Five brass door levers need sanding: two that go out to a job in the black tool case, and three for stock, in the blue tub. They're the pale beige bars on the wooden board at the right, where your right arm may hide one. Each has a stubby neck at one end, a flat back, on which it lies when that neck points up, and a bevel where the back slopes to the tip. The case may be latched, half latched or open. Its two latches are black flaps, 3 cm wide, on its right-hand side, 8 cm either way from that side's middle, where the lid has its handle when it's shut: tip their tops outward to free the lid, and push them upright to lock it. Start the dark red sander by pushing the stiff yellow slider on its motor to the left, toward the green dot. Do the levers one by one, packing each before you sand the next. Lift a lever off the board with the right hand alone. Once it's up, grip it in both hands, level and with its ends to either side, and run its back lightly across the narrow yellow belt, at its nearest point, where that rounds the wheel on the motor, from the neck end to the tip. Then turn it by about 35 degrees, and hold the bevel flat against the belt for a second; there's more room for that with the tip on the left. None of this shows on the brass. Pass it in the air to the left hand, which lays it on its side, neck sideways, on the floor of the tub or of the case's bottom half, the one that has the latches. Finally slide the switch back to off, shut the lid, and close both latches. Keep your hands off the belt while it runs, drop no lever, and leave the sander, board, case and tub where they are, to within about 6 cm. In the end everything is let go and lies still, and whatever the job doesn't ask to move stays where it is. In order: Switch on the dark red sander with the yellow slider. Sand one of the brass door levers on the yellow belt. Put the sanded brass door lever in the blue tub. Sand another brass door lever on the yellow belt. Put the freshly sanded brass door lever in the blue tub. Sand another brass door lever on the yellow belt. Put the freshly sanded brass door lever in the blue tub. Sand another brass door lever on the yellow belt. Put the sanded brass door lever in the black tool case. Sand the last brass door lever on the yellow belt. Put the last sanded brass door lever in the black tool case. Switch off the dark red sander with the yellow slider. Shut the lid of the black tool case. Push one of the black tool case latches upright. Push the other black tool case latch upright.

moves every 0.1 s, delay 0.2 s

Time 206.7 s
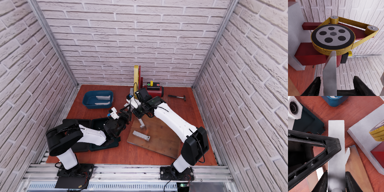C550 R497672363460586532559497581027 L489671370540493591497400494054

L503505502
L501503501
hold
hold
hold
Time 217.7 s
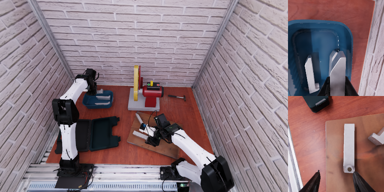C550 R516699329448585508532511594052 L407693419480591536496462592019

L488517481486498503490
L491516479486498503490
L493515478487499503490
L494515480488499503490
L494515480488499503490
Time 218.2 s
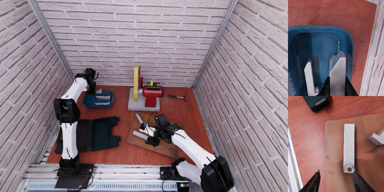C550 R516699329448585508532511594052 L405694419478592533495465594019

L494515480488498503490
L494514481489499502490
L496510484491499502490
L497505488494499501490
L498503492496499501490
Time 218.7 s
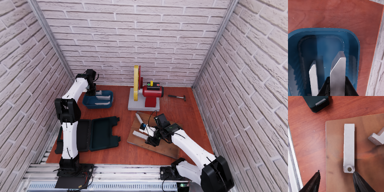C550 R516699329448585508532511594052 L404697417477593527495471596019

L499502496
hold
hold
hold
hold
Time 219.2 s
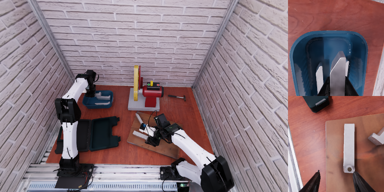C550 R516699329448585508532511594052 L403698414475594522495476597019

hold
hold
hold
hold
hold
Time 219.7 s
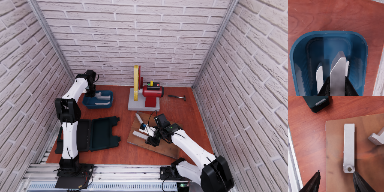C550 R516699329448585508532511594052 L403698414475594522495476597019

hold
hold
hold
hold
hold
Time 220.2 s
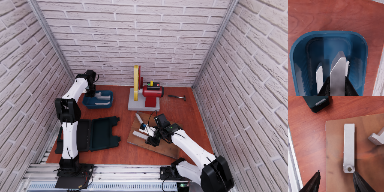C550 R516699329448585508532511594052 L403698414475594523495475597019

hold
hold
hold
hold
hold
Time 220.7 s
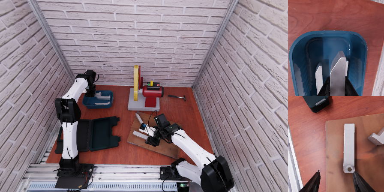C550 R516699329448585508532511594052 L403698414475594523495475597019

hold
hold
hold
hold
hold
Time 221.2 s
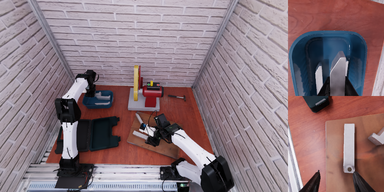C550 R516699329448585508532511594052 L403698414475594523495475597019

hold
hold
hold
hold
hold
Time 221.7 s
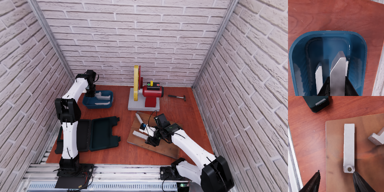C550 R516699329448585508532511594052 L403698414475594523495475597019

hold
hold
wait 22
R497509505502501500500 L500511500498500499490
R495518509503501500500 L499522500496500499490
R493526512504502500500 L499532501495500499490
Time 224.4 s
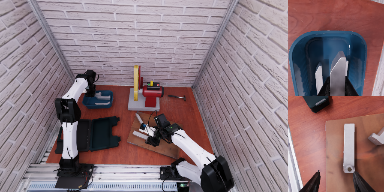C550 R516699329448585508532511594052 L403698414475594523495475597019

R492528515504503501500 L500537500494500499490
R491523514505502501500 L501532499495500499490
R492518513505502502500 L502526497495500498490
R494518508503502501500 L502521496495500498490
R497523502 L502520496495501498490
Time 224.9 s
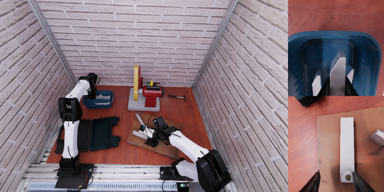C550 R515708332448585512534507594052 L403708415475595518494479598019

R500500500500500500500 L500500500500500500490
R500500500 L500500500500500500490
R500494500 L500496500
R498494502 L500496500
R498494502 L500496500
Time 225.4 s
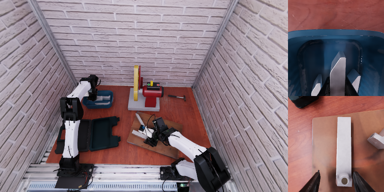C550 R515710333447583515534504594052 L402713415475596515494483598019

R498494503 L500496499
R498494502 L500496499
R497494502 L500496499
R497494502 L500496499
R498495503 L500496499
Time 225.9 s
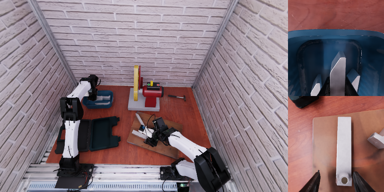C550 R515710333447584515534505594052 L402713415475596516494482598019

R499497502 L500497499
L500497499
L500497499
L500497500
L500497500
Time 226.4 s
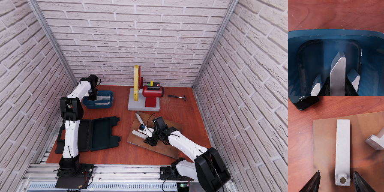C550 R514709334447583515534504594052 L402713415475596516494482598019

L500497500
L500497500
L500497500
L500497500
L500497500
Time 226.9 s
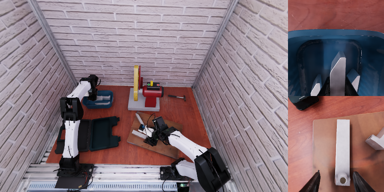C550 R514708334447583515534504594052 L402713415475596516494482598019

L500497500
L500497500
L500497500
L500497500
hold
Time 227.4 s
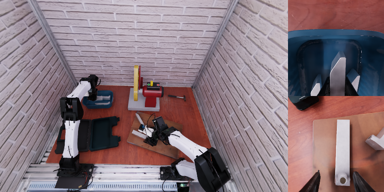C550 R514708334447583515534504594052 L402712415475596516494482598019

hold
hold
L500502499
hold
hold
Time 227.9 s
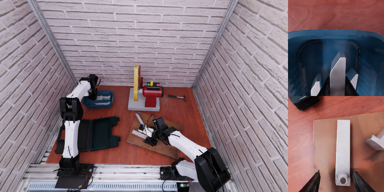C550 R514708334447583515534504594052 L402711416475595517494481598019

L500502499
L500502499
L500502499
hold
hold
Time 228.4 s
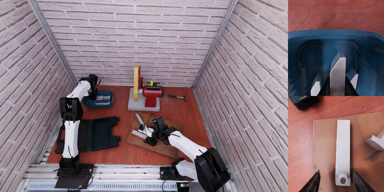C550 R514708334447583515534504594052 L402711416475595517494481598019

hold
hold
hold
hold
hold
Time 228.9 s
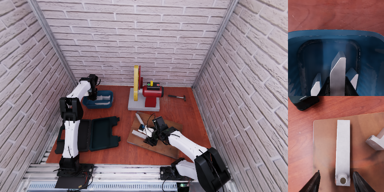C550 R514708334447583515534504594052 L402711416475595517494481598019

hold
hold
hold
hold
hold
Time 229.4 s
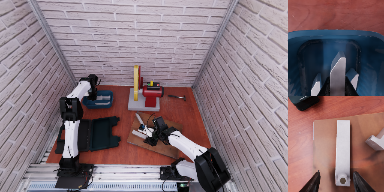C550 R514708334447583515534504594052 L402712415475596516494481598019

hold
hold
hold
hold
hold
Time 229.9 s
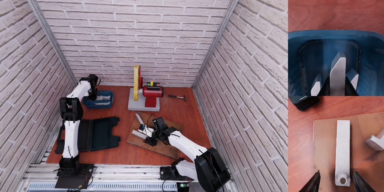C550 R514708334447583515534504594052 L402712415475596516494481598019

hold
hold
hold
hold
hold
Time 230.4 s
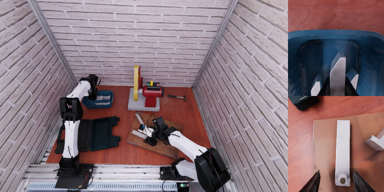C550 R514708334447583515534504594052 L402712415475596516494481598019

hold
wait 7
R496496505501502500500 L500500497
R492492511502503500500 L500500494498500499490
R490493515503504500500 L500503495
R491499515502505499500 L500502499499500499490
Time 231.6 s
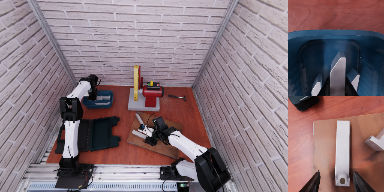C550 R514707335446583516534504594052 L402713415475596515494483598019

R496511509500505498500 L500506500
R500517505499504498500 L501509501498500499490
R501516503499504498500 L501509501
R503519500499503497500 L501511501
R504521497498503497500 L501513502497500498490
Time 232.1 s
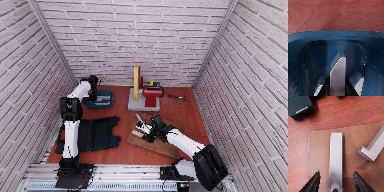C550 R510705339445581520536501593052 L402713414475596514494484599019

R504523496497502497500 L501516502497500498490
R504520496497502497500 L501515502497500498490
R504517496497502497500 L501515501497500499490
R505513496498502497500 L502514502
R505513495497502497500 L502514502497500499490
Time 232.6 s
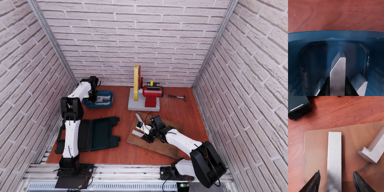C550 R510708340445581521536500593052 L402716414475596512493486599019

R505514495497502497500 L502512502
R505512495497502497500 L502509502
R503508497498502498500 L502507501
R501503499 L502506501
L502506501
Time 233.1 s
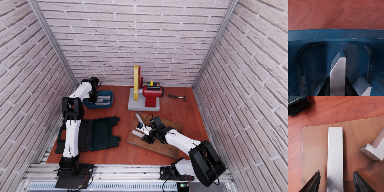C550 R511711339447582520537501593052 L402718414475596510493488599019

L502506501
L502505499
L501502500
hold
hold
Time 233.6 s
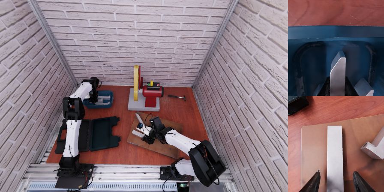C550 R511712339447583521539501592052 L402720414476597509493489599019

hold
hold
hold
hold
hold
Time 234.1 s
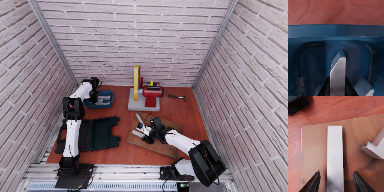C550 R511712339447583521539502592052 L403720414476597509493489599019

hold
hold
hold
hold
hold
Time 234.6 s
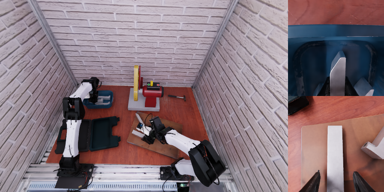C550 R511712339447583521539502592052 L403720414476597509493489599019

hold
hold
hold
hold
hold
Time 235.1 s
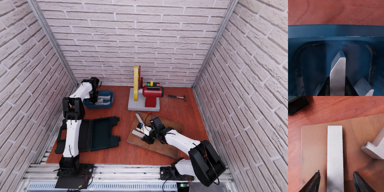C550 R511712339447583521539502592052 L403720414476597509493489599019

hold
hold
hold
hold
hold
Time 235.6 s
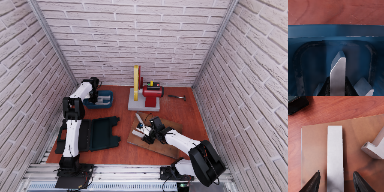C550 R511712339447583521539502592052 L403720414476597509493489599019

hold
hold
hold
hold
hold
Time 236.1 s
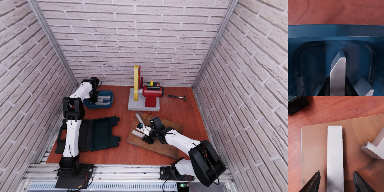C550 R511712339447583521539502592052 L403720414476597509493489599019

hold
hold
hold
hold
hold
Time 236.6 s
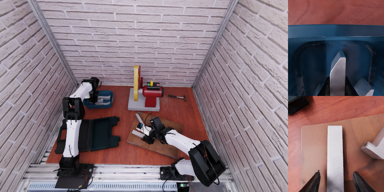C550 R511712339447583521539502592052 L403720414476597509493489599019

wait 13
R502502498 L500499500500500500514
R503505496499499499500 L500498500500500500514
R503505497 L500498500500500500512
R502501499 L500501497
R501500500500500500460 L500492495500500500500
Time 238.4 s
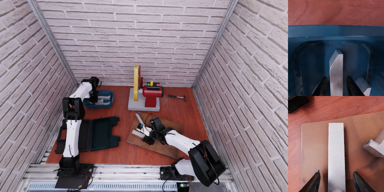C550 R511713338448583520539502592052 L403719415476597510493488599032

R501500500500500500460 L500482495502500500500
R501500500500500500467 L500467494505500500500
R501500500500500500475 L500453494508500501500
R501500500500500500474 L500450496509500501500
R501500500500500500474 L500447498510500501500
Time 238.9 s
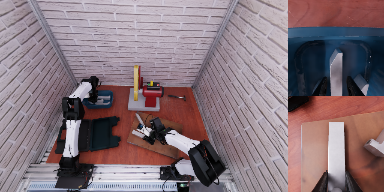C550 R512713338448583520538502592027 L403717415476597511493487599032

L500451496508500501500
L500456494507500501500
L505453490510502500540
L510448488514504499540
L511454488514504499525
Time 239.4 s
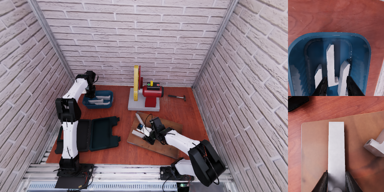C550 R512713338448583520538502592027 L402700414477595522493476597041

R499486501502499500490 L517463489517507497505
R497473503503499500490 L525474489518510495500
R495459507507499499490 L530485486517512494500
R490446516513499500490 L531483492519513493500
R486441522517499501490 L528481498520512494500
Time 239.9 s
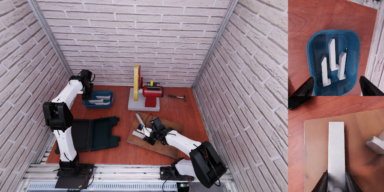C550 R513712336450585517537503593027 L406687406480591535496463593075

R484445525522498500490 L529481495521512493500
R484450527526498498490 L532482492523513492500
R484454529530498497490 L536481488524515491500
R483453533533498497490 L537477488525516491500
R481450538536498499490 L538475490526516491500
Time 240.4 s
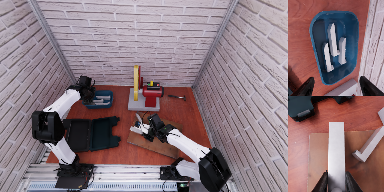C550 R509699339451583527531487594027 L415686398492585552504448585075

R479446541539498501490 L538475490526516491500
R477443542540498502490 L538477488526516491500
R477442542541498503490 L538477487526515491500
R477444541540499503490 L537475486527515490500
R478446539540499503490 L537473486527515490500
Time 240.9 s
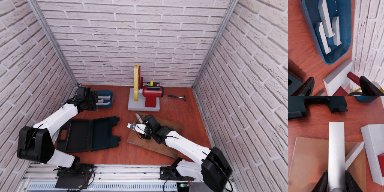C550 R504692345456576547519457588027 L426682390510571570511429570075

R479450538539499502490 L537472485527516490500
R480451538539499502490 L538471484527516490500
R480449539539499503490 L538472483527516490500
R479445539540499504490 L537471481527515490500
R479443540540498505490 L536470480528515490500
